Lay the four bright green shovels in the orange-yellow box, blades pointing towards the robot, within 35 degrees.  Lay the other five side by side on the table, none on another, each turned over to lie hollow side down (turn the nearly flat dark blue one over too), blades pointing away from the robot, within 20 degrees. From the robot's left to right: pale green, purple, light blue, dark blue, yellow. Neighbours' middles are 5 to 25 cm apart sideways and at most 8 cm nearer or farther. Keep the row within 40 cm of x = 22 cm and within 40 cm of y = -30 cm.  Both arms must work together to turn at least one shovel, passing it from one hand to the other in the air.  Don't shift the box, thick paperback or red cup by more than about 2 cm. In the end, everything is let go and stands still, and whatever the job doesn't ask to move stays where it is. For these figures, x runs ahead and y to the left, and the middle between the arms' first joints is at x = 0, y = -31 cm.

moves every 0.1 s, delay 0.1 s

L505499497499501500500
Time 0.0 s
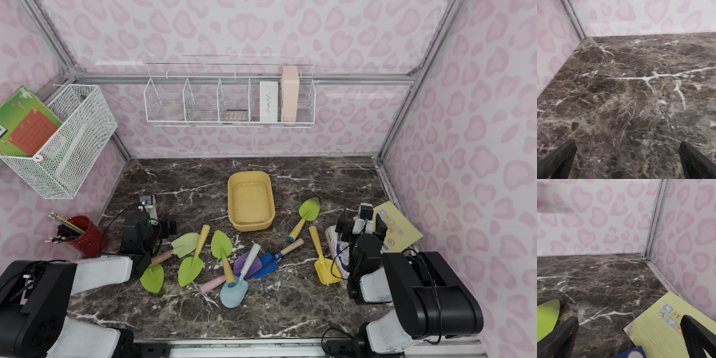C551 R572669354527513595596490474094 L402681359477547585597513519093

L510498493497501499500
L521500479491502499488
L531499467486502499488
L540497453482503501480
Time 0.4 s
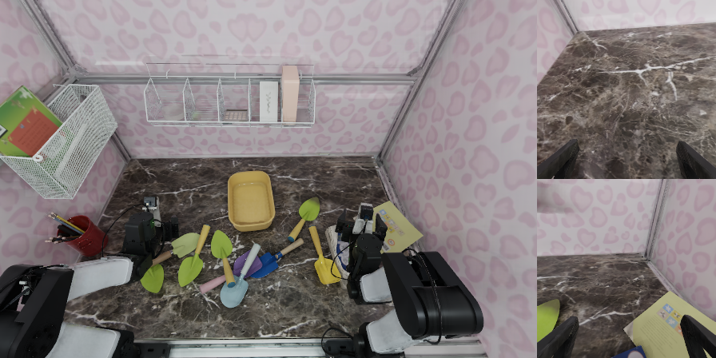C551 R572669354527513595596490474094 L408682356481552583598514514085

L543499444477503503486
L547494446479506506480
L548488450483508508486
L543486458488509509484
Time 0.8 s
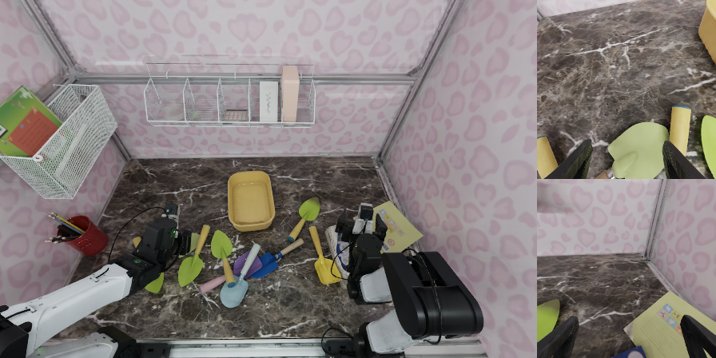C551 R572669354527513595596490474094 L431678340493566575599516495056

L539484465492509508490
L525485477496505506492
L515486487499502505500
L503490494500498504500
